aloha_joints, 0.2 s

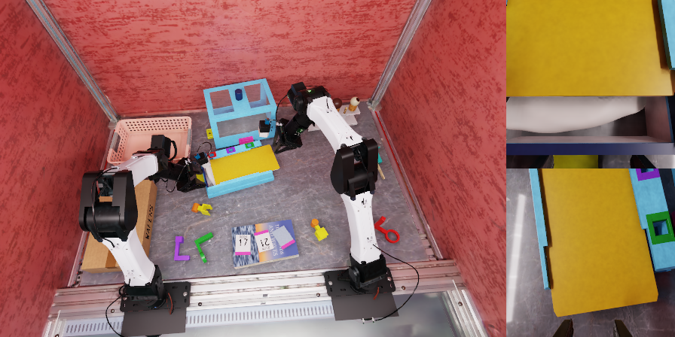R joints 15 135 129 -80 -32 -77, 432 -97 126, -6 52 -85, 100 7 -3, 26. L joints -3 111 68 -34 39 69, 374 180 44, 15 -63 -76, -97 -23 0, 51. Camera -119 4 887, 53 -1 -85, -6 -100 -2
[-0.046, 1.931, 1.187, -0.594, 0.674, 1.199, 0.57, 0.263, 2.349, 2.254, -1.394, -0.554, -1.345, 0.29]

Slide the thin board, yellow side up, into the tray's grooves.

[-0.046, 1.931, 1.187, -0.594, 0.674, 1.199, 0.56, 0.297, 2.502, 2.383, -1.429, -0.267, -1.494, 0.30]
